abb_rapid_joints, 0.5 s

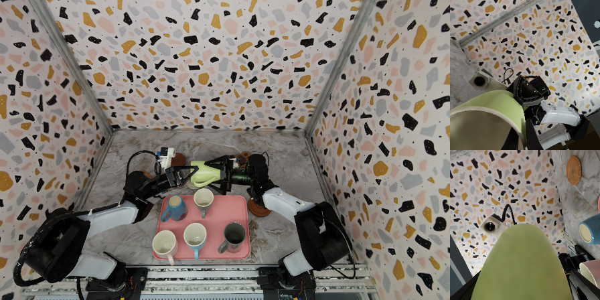R joints 25 87 44 37 -57 102, 294 -15 245, 15 99 -5, -28 -1 -96, 91. L joints -28 83 33 64 41 -72, 286 31 284, 35 -92 20, -50 0 87, 8. Camera -137 -56 886, 65 -2 -76, -1 -100 2
T_ROB_R: MoveAbsJ [24.8,86.6,44.2,36.9,-56.8,102.5], vmax, fine, tool0;
T_ROB_R: g_MoveTo 90.7;
T_ROB_L: MoveAbsJ [-27.9,82.6,32.6,64.2,40.7,-72.2], vmax, fine, tool0;
T_ROB_L: g_MoveTo 8.3;

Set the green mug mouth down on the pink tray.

T_ROB_R: MoveAbsJ [26.1,87.6,45.2,38.2,-54.3,102.8], vmax, fine, tool0;
T_ROB_R: g_MoveTo 50.3;
T_ROB_L: MoveAbsJ [-28.0,82.5,32.5,64.2,40.6,-72.2], vmax, fine, tool0;
T_ROB_L: g_MoveTo 0.0;
